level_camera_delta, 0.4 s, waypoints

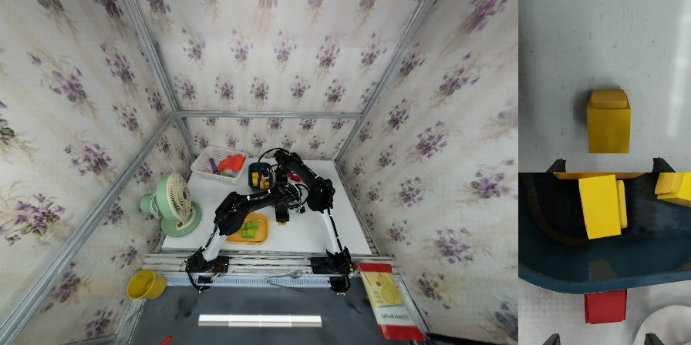R 138 772 607, -12 98 16, 3 -16 99, 47. L 138 781 367, 13 99 0, 0 0 -100, 49. Camera 854, 1 75 66, 100 -2 0

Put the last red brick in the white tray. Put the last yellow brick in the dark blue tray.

R494529505498503504501 L502532500499500501501
